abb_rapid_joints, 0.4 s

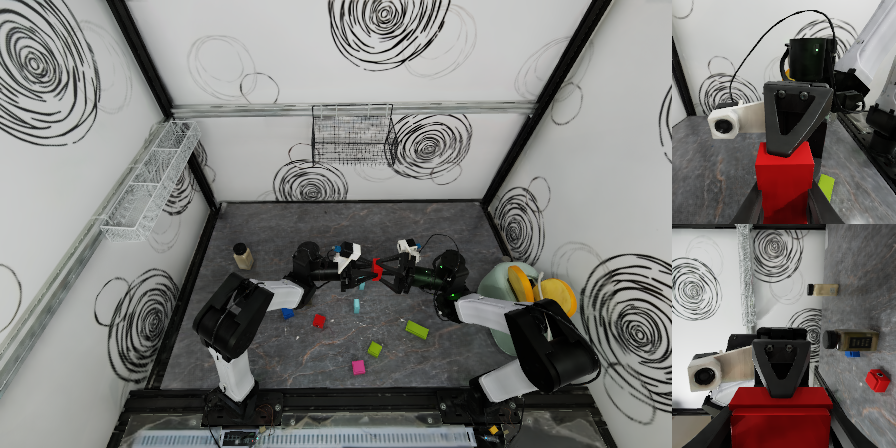R joints 18 88 32 55 -58 89, 295 -58 204, 24 97 -2, 0 -2 -100, 63. L joints -30 103 46 58 59 -1, 294 -38 203, 0 -100 0, -100 0 1, 31. Camera -125 65 894, 65 0 -76, -1 -100 0
T_ROB_R: MoveAbsJ [17.9,87.6,31.5,54.7,-58.0,89.1], vmax, fine, tool0;
T_ROB_R: g_MoveTo 62.8;
T_ROB_L: MoveAbsJ [-30.5,103.2,46.4,57.5,59.1,-1.5], vmax, fine, tool0;
T_ROB_L: g_MoveTo 30.6;

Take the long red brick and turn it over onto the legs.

T_ROB_R: MoveAbsJ [17.9,87.4,31.6,54.3,-58.1,89.1], vmax, fine, tool0;
T_ROB_R: g_MoveTo 22.1;
T_ROB_L: MoveAbsJ [-30.4,102.8,46.5,56.1,59.0,-0.7], vmax, fine, tool0;
T_ROB_L: g_MoveTo 48.4;
